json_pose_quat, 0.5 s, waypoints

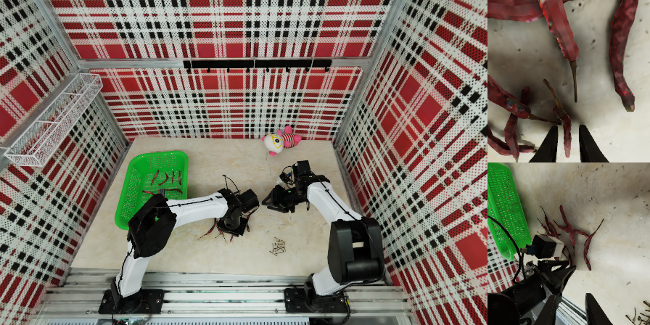R 294 -159 130, 13 69 -71, -12 -70 -70, 26. L 238 -30 14, 3 -2 -100, -35 -94 1, 20. Camera -127 -70 878, 64 0 -77, 0 -100 0
{"right": {"position": [0.294, -0.159, 0.130], "rotation": [0.379, -0.921, 0.081, -0.036], "gripper": 0.026}, "left": {"position": [0.238, -0.030, 0.014], "rotation": [0.009, 0.984, -0.178, 0.016], "gripper": 0.020}}

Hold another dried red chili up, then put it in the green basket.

{"right": {"rotation": [0.376, -0.922, 0.080, -0.039], "gripper": 0.027}, "left": {"position": [0.237, -0.030, 0.014], "rotation": [0.010, 0.984, -0.178, 0.017], "gripper": 0.003}}
